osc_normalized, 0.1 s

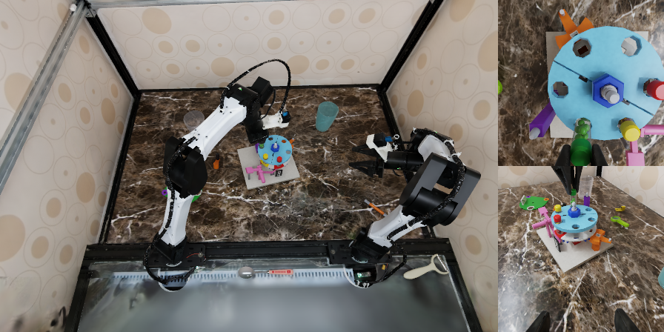R 272 -294 177, 35 86 -37, 93 -37 1, 55. L 365 8 158, 9 -26 -96, -98 -21 -3, 17. Camera -150 43 923, 47 1 -88, -2 -100 -2

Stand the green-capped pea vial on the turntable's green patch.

[0.000, 0.000, 0.000, 0.000, 0.000, 0.000, -0.20, 0.002, -0.002, -0.022, 0.002, 0.003, -0.002, 1.00]
